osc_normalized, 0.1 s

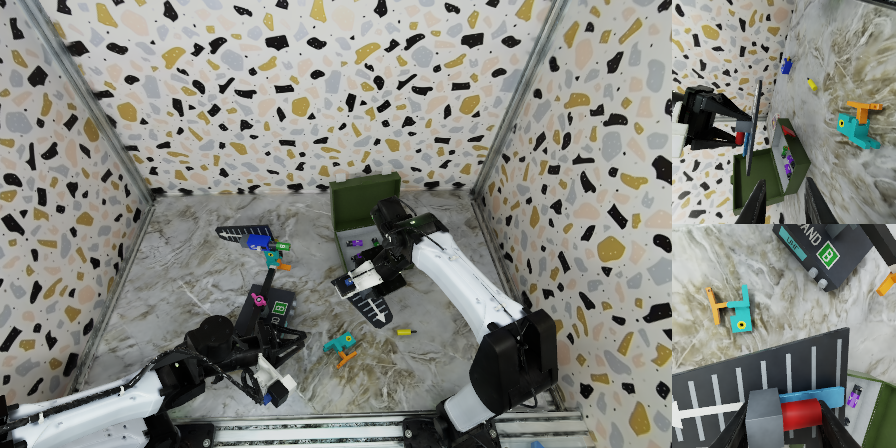R 273 -131 192, 6 39 -92, 85 46 26, 47. L 156 16 174, 30 -90 -30, -26 23 -94, 24. Camera -119 -55 884, 64 -2 -77, -3 -100 0

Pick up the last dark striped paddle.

[-0.070, 0.062, 0.020, 0.007, -0.006, 0.077, 0.22, -0.006, 0.003, 0.020, 0.007, -0.070, -0.027, 0.51]
